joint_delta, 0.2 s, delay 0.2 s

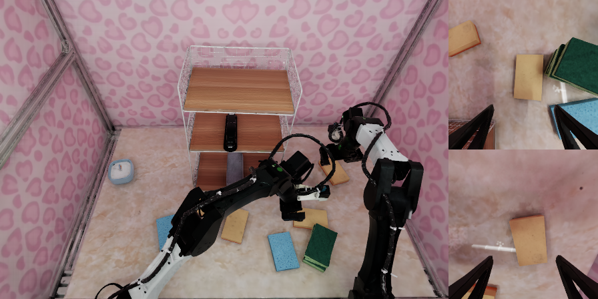R joints -7 131 115 -62 -2 -15, 495 -363 75, 20 1 -98, 13 -99 2, 93. L joints -54 138 124 -51 16 39, 301 -185 91, 2 -50 -87, -99 8 -7, 94. Camera -111 55 885, 64 0 -77, 0 -100 -1

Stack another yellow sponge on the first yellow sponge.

R494544556487484476501 L493549558418510527501
